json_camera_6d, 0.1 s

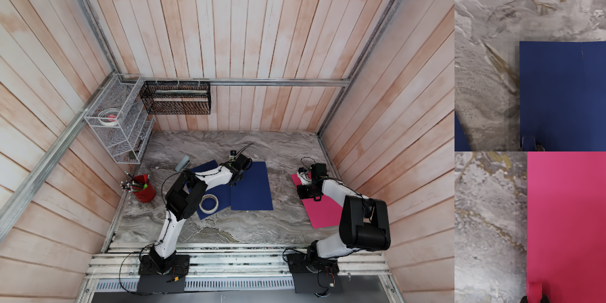R 380 214 943, -6 36 93, 99 -11 10, 8. L 24 113 1014, -4 2 100, 100 3 4, 8. Camera 892, 0 -63 -78
{"right": {"position": [0.380, 0.214, 0.943], "rotation": [-0.137, -0.926, 0.352, 0.989, -0.107, 0.104], "gripper": 0.008}, "left": {"position": [0.024, 0.113, 1.014], "rotation": [0.025, -0.999, 0.025, 0.999, 0.026, 0.038], "gripper": 0.008}}

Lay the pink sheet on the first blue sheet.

{"right": {"position": [0.380, 0.196, 0.925], "rotation": [-0.132, -0.936, 0.327, 0.990, -0.107, 0.094], "gripper": 0.000}, "left": {"position": [0.024, 0.113, 1.014], "rotation": [0.021, -0.999, 0.026, 0.999, 0.022, 0.042], "gripper": 0.000}}
